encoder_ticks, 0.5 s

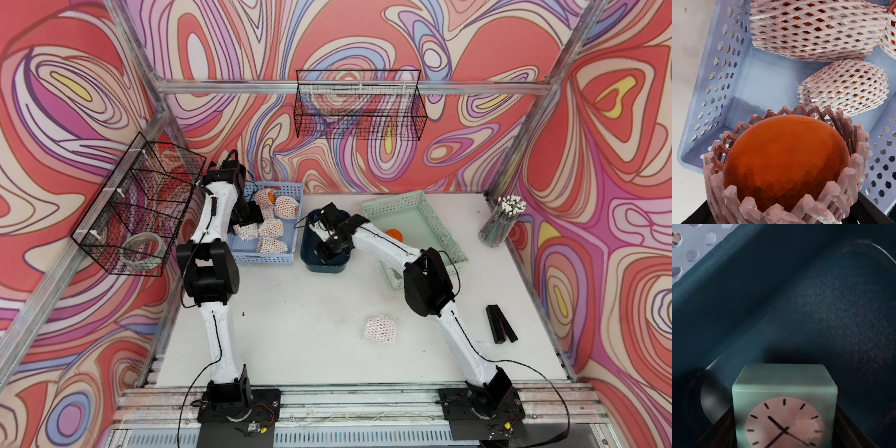R joints 40 147 131 -49 -2 0, 447 90 37, 32 31 -90, 66 -75 -2, 58. L joints 2 128 126 -79 -3 -15, 466 344 141, 16 6 -99, 34 -94 0, 71. Camera -130 63 885, 63 0 -77, -1 -100 0
2505,3715,3534,1493,2030,2043,58,2076,3499,3485,1148,2016,1872,71

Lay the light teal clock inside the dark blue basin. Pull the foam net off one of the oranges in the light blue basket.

2506,3718,3534,1513,2039,2044,51,2074,3497,3490,1151,2026,1873,65
